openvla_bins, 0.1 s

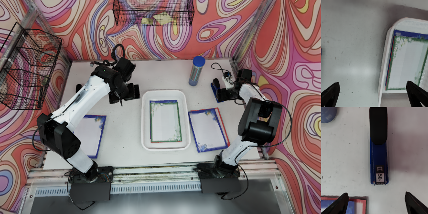R 359 -65 977, -9 6 99, 99 -14 9, 79. L -156 -42 819, 8 26 96, 98 -18 -3, 90. Camera 900, 1 -49 -87

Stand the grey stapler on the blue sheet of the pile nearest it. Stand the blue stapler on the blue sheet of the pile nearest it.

127 128 128 128 128 128 223 106 128 130 138 124 127 254
